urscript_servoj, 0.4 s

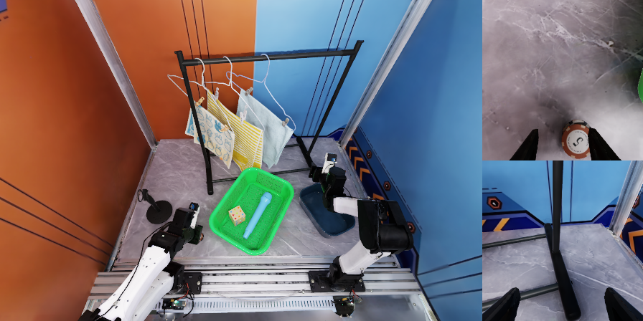R joints -1 95 37 41 6 2, 453 -332 138, 96 -13 -26, -13 -99 -1, 80. L joints -17 42 21 -39 -5 -3, 190 251 48, 50 -9 -86, -23 -97 -3, 49. Camera -129 54 877, 64 -1 -77, -1 -100 0
servoj([-0.0256, 1.6601, 0.6503, 0.7234, 0.0965, 0.0376]) # right
rq_move(35) # right
servoj([-0.3013, 0.7305, 0.3671, -0.6780, -0.0834, -0.0600]) # left
rq_move(121) # left

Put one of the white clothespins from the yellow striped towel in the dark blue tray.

servoj([-0.0477, 1.8551, 0.9147, 0.7321, 0.0436, 0.0089]) # right
rq_move(73) # right
servoj([-0.1572, 0.7784, 0.3121, -0.3685, -0.0842, 0.0549]) # left
rq_move(124) # left
